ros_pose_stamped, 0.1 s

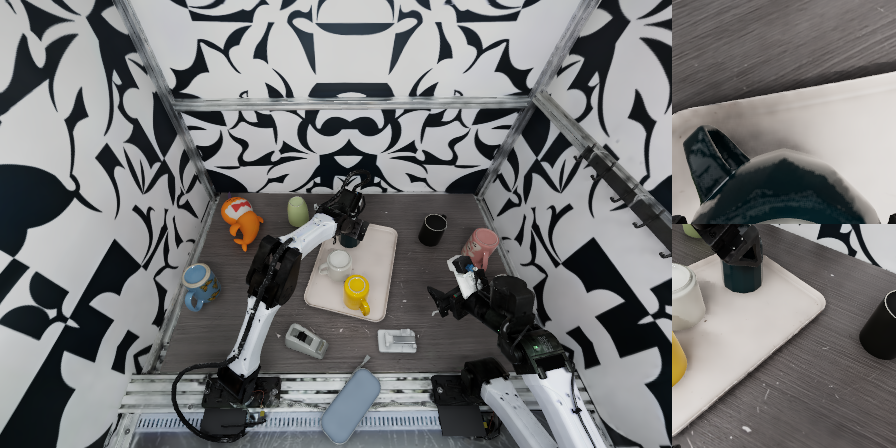R 213 -228 223, 79 36 -49, 48 -87 14, 94. L 506 -1 83, 54 -26 -80, -44 -90 0, 93. Camera -126 63 885, 63 -1 -78, -1 -100 1
right_pose: {position: {x: 0.2135, y: -0.2277, z: 0.2227}, orientation: {x: -0.827, y: -0.248, z: -0.501, w: 0.068}}
right_gripper: {position: 0.0938}
left_pose: {position: {x: 0.5062, y: -0.0007, z: 0.0833}, orientation: {x: 0.925, y: -0.213, z: 0.306, w: 0.068}}
left_gripper: {position: 0.0932}

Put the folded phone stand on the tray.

right_pose: {position: {x: 0.1761, y: -0.2009, z: 0.1875}, orientation: {x: -0.796, y: -0.434, z: -0.403, w: 0.129}}
left_pose: {position: {x: 0.4731, y: 0.0189, z: 0.1291}, orientation: {x: 0.928, y: -0.215, z: 0.297, w: 0.066}}
left_gripper: {position: 0.0937}
